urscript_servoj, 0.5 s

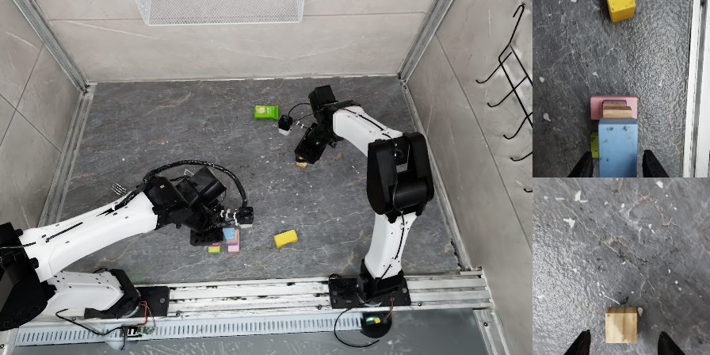R joints 14 112 80 -45 -14 -45, 399 -170 52, 16 28 -95, 86 -51 -1, 50. L joints -52 77 52 -50 12 37, 144 65 100, -1 -34 -94, -100 -1 1, 36. Camera -108 -29 862, 47 -3 -88, -4 -100 1
servoj([0.2370, 1.9611, 1.4035, -0.7793, -0.2463, -0.7780]) # right
rq_move(117) # right
servoj([-0.9048, 1.3442, 0.9090, -0.8655, 0.2109, 0.6390]) # left
rq_move(156) # left

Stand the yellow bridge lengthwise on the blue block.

rq_move(114) # right
servoj([-0.9837, 1.4048, 1.1237, -0.9980, 0.1604, 0.4950]) # left
rq_move(101) # left
